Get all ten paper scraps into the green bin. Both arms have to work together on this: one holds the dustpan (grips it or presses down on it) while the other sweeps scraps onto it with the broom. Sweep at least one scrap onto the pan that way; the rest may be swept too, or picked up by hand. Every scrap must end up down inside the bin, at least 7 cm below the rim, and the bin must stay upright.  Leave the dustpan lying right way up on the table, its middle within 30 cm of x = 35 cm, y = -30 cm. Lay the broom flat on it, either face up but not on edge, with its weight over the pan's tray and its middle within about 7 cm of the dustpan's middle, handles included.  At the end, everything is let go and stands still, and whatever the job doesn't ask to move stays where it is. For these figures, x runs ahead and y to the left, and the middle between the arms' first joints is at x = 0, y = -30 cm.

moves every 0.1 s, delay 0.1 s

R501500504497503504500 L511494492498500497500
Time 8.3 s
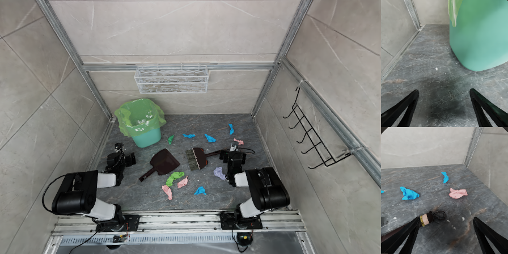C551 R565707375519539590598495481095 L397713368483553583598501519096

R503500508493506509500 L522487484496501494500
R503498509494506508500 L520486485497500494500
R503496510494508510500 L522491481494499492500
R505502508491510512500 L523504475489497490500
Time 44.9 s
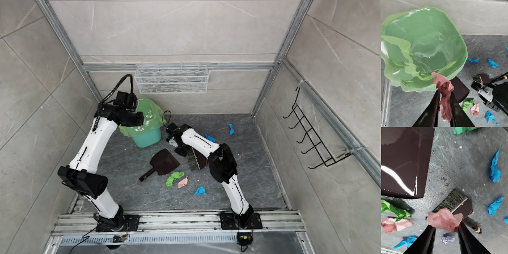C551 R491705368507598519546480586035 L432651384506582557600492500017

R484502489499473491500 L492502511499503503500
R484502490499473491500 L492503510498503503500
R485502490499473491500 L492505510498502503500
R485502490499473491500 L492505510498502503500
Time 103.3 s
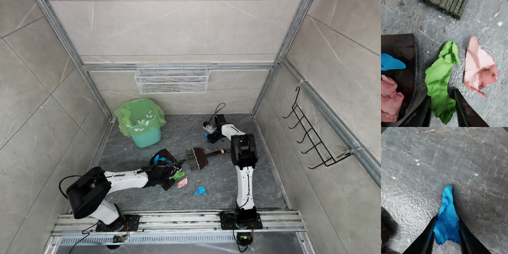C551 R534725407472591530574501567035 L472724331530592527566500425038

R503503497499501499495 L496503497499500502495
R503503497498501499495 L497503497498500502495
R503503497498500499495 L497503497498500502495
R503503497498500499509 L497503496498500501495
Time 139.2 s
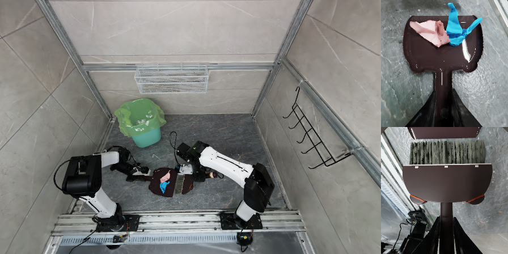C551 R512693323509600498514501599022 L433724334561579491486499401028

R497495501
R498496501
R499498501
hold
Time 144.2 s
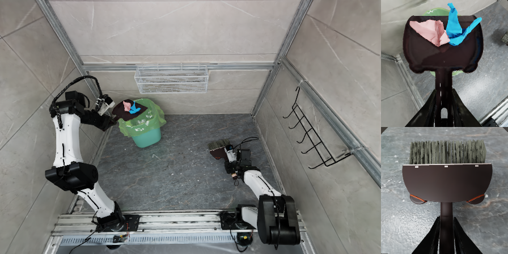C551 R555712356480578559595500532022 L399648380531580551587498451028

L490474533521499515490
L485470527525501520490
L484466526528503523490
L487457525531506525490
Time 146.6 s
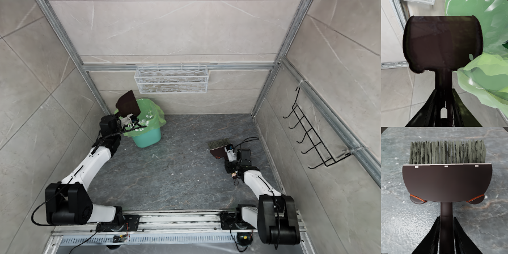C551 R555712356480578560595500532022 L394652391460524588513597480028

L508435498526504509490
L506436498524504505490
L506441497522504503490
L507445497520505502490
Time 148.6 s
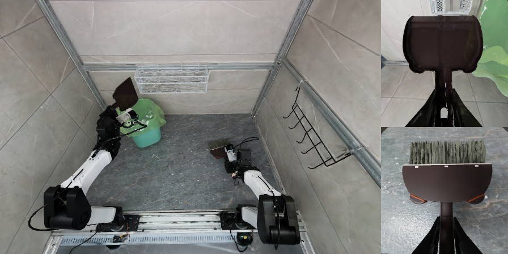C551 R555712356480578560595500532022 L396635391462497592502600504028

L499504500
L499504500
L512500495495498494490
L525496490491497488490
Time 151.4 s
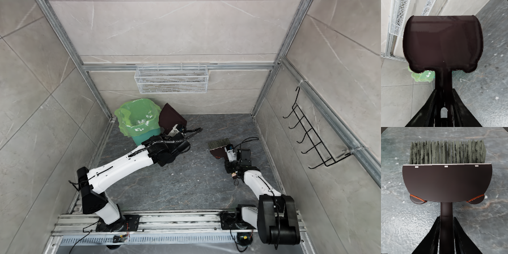C551 R555712356480578560595500532022 L466655358471552580569570479028

L506547481495495500490
L506550481493495499490
L506551482493496497490
L507552484493496495490
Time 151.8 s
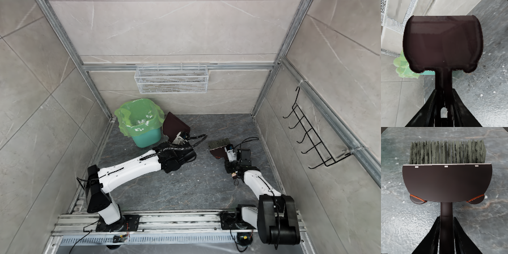C551 R555712356480578560595500532022 L471666354473557577575563480028

L506553485493496493490
L505553486493496492490
L504554487493495491490
L504555488493496490490
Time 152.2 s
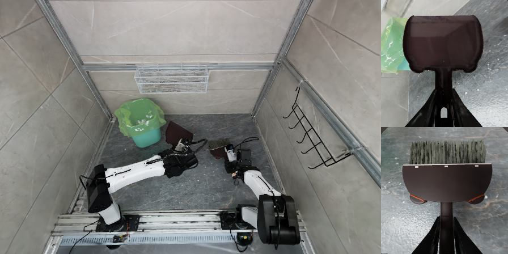C551 R555712356480578560595500532022 L476680350478565573584550480028

L503555489493496489490
L502556490493496488490
L500554492493496487490
L500553493494496486490
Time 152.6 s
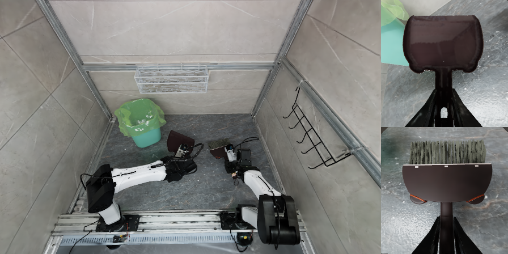C551 R555712356480578560595500532022 L479695348487572568592534481028

L499552495494495486490
L497549497495495486490
L496537498496496490490
L494535498497497493490
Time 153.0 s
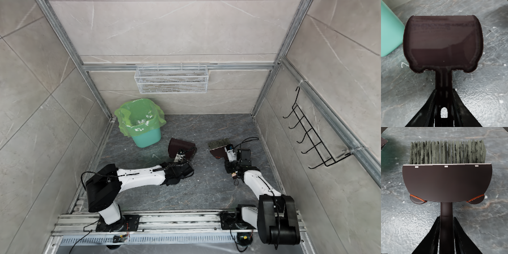C551 R555712356480578560595500532022 L481708346498576565598516485028

L494532498497498495490
L491533497497498496490
L489531497497498498490
L488527496497498500490
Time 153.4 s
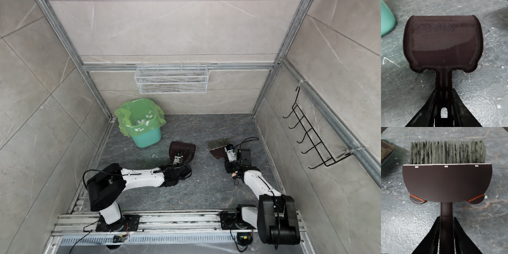C551 R555712356480578560595500532022 L482715346506577564599503487028

L488521497497499502490
L487520496498499504490
L485522496498500505490
L483525494497500507490
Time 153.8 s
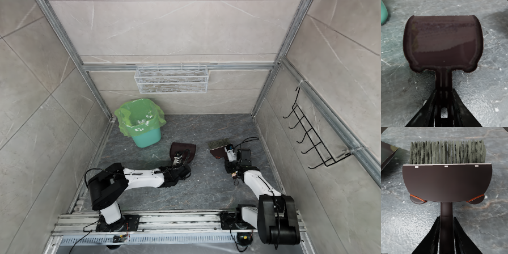C551 R555712356480578560595500532022 L484717347510576564599497488028

L482526494497500507490
L482524494497500507490
L482521495497500507517
L482518495497500508517
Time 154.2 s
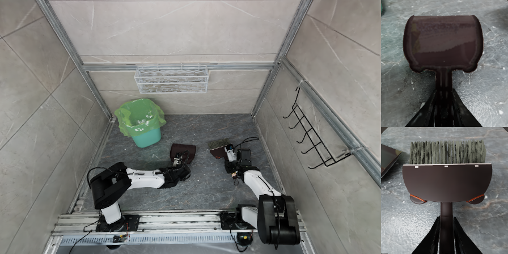C551 R555712356480578560595500532022 L484720347511577563599495488029

L482517495498500508515
L481517494497500509500
L481518493497500509500
L480518493497500510500
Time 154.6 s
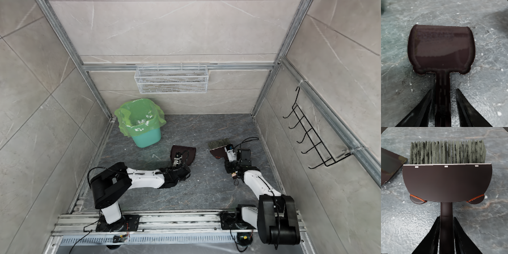C551 R555712356480578560595500532022 L484720347512576564599494488044

L481516493497500509500
L486511495498500508500
L490505498499500506500
L494502499500500504500
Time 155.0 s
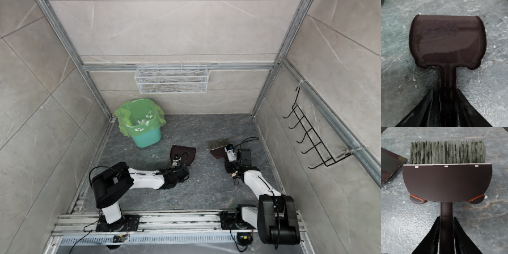C551 R555712356480578560595500532022 L481724346508578562599499489044

L496501500
L497500500
L498500500
hold
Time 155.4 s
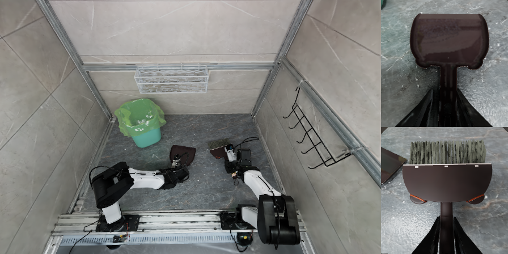C551 R555712356480578560595500532022 L480724345506578562599501489044

hold
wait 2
R487500500500502500490 L499488499
R473500500500504500490 L498475499
R462500500500506499490 L492468499
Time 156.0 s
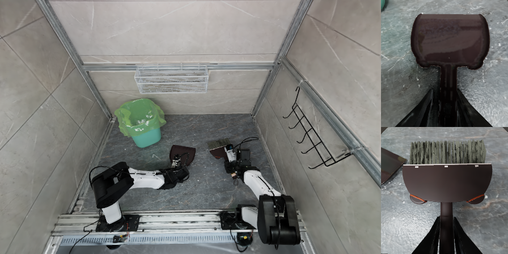C551 R552711356479578559594500533022 L478724345504579561599504489044

R463501501501510500490 L491461502500500498500
R469501503501514500490 L484461503500500496500
R471501505501516500490 L477466502500500496500
R471499506501517499490 L472472499499501496500
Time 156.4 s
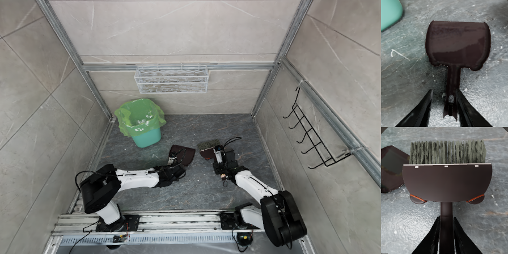C551 R537713353480579558595501531022 L471714346502579561599505491044

R469495509503518499490 L468479495498502497500
R469493510504518500490 L469481494497503497500
R470495508503519500490 L471479494497503496500
R472497507502519499490 L474476495498503495500
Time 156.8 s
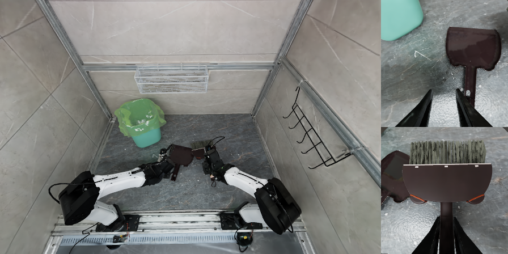C551 R523712354485578561597501523022 L458708345500580560600505493044

R472498505502518498490 L474475494498504495500
R472500504501518498490 L474477494499504496500
R473502502501517497490 L473478493499505497500
R474503501501517496490 L473480493499505497500
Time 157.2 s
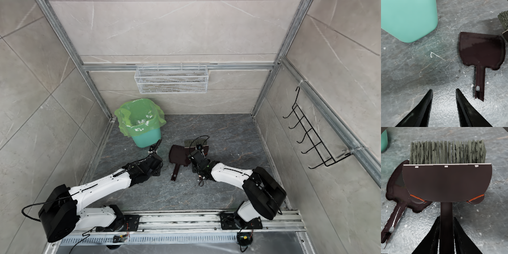C551 R510711355490578562599502513022 L448701344500580560600504494044

R475504500501516496490 L473480494500506497500
R475505500501516495490 L473480494501506496500
R476506500502515495490 L474480494501507496500
R476508499502515494490 L475479495501507497500
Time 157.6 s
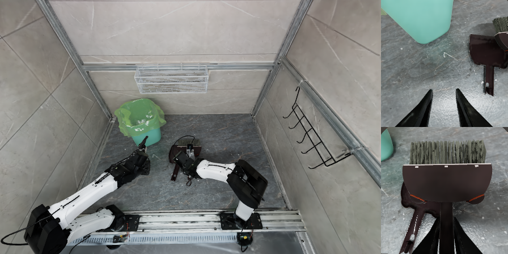C551 R495711355496578562600504502022 L433694343500580561600504495044

R479509498502514494490 L479480496501507497500
R491508499502512493490 L490483497502508497500
R496510499502511493490 L503485500503508496500
R500510499502511492490 L511486503504507495500
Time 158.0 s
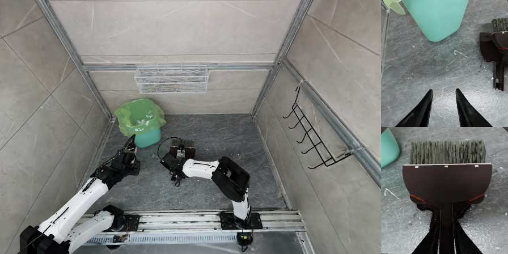C551 R485713355499579562600505495022 L425692341499581559600506494044

R497511499502510492490 L513487505504506494500
R499510498502508492490 L512486507505504494500
R505511498502507492490 L511485507505503494500
R509511499503507492490 L510485508506503494500
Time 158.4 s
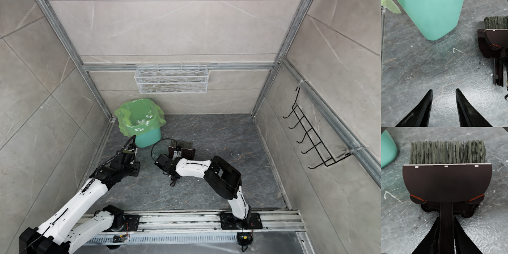C551 R480716355503579561599505488022 L425692340501582557599506491044

R509511499503506492490 L509485508506502494500
R509512499503505492490 L507487507506502495500
R509511499503504492490 L505489507505501497500
R510511500503504492490 L503493505503500498500
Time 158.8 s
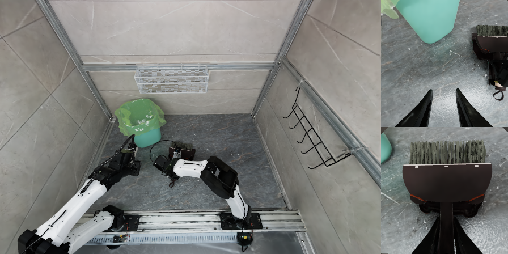C551 R480719354506579560599504485022 L427690341505580560599502489044

R510510501503503492490 L501497503
R510507501504502492528 L500500502
R510507500503502492528
R511506500503502492522
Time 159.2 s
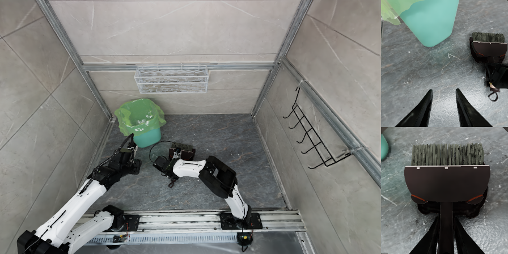C551 R480720355507579561598505483037 L428688342507578562599501488044

R511507499503502492500 L499502499
R510507499502502492500 L499502499
R510506499502501493500 L499502499
R508504499501501495500 L499502499
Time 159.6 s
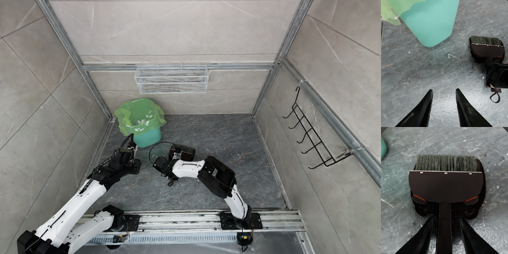C551 R481721355511578562598501482048 L428688342507578562599501488044

R505500499501501497500 L499502499
R504500499
R502501498
hold
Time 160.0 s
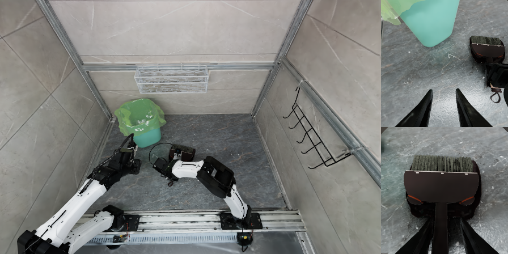C551 R482721355513576563598499481048 L428688342507578562599501489044

hold
hold
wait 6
R505479499499499500512
R509456499499499500512
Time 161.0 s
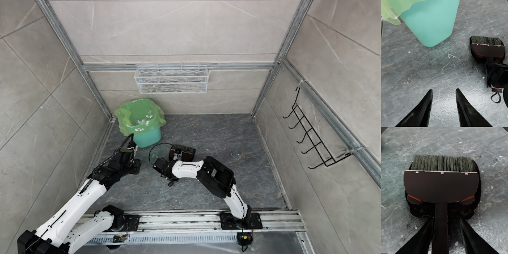C551 R483721355514577563598498481051 L428688342507578562599501489044

R521438498500499501514
R528424498501499504508
R540426497501499504500
R552441494
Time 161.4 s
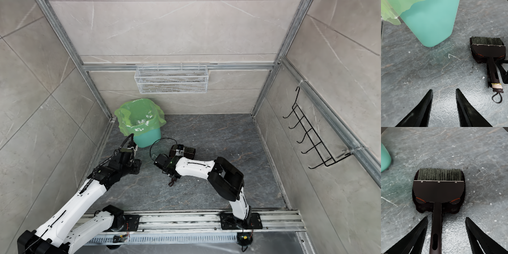C551 R489701354512576564598501481067 L428688342507578562599501489044

R541469492497499498500
R523488493497498497500
R507500495497498498500
R503502496497498499500
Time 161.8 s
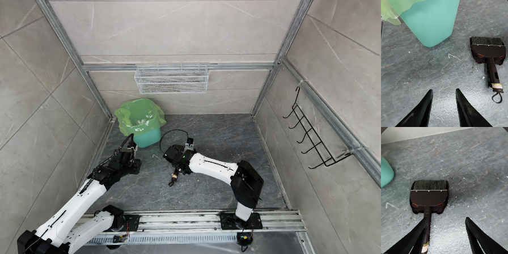C551 R499693354514576564598499480067 L428688342507578562599501489044

R502502497498498500500
R501501498
hold
R499498500
